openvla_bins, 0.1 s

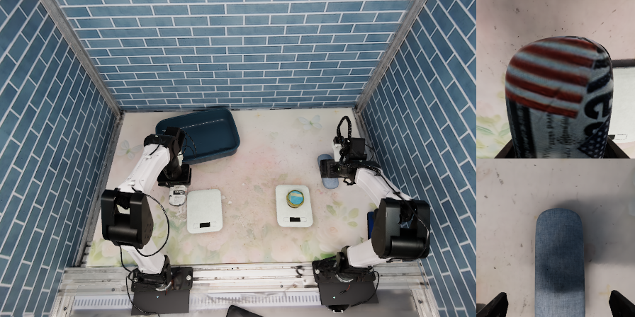R 371 37 1020, -1 1 100, 100 -4 1, 83. L -219 97 954, 0 56 83, 100 -3 2, 60. Camera 980, -1 -51 -86

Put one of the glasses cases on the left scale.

128 128 128 128 128 128 232 134 134 133 129 127 127 153
